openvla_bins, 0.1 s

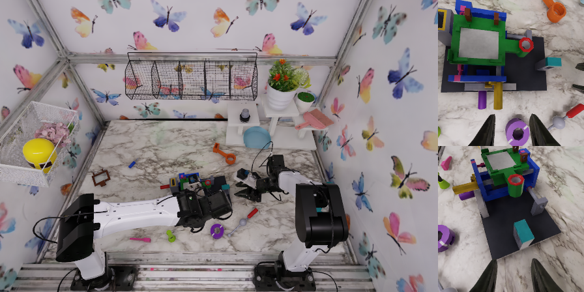R 80 177 880, -81 25 53, 18 -76 63, 37. L -53 212 786, 4 8 100, 96 -27 -2, 40. Camera 881, 1 -63 -77

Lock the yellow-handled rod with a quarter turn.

128 128 128 128 128 128 98 134 129 134 129 130 127 109
